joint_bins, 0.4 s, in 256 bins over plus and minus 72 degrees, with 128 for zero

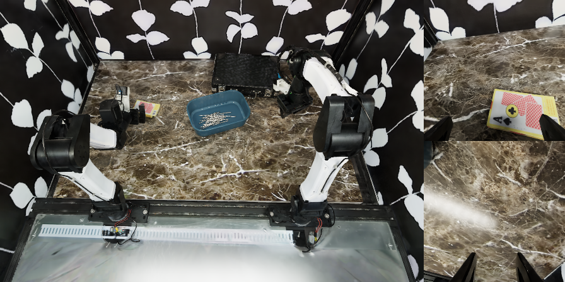R joints 4 104 89 -75 0 -22, 339 -282 124, 1 1 -100, 43 -90 0, 39. L joints 4 92 25 45 1 9, 403 324 80, 92 4 -40, -1 -99 -12, 95. Camera -193 -35 842, 50 3 -87, 3 -100 -2

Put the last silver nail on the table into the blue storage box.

done
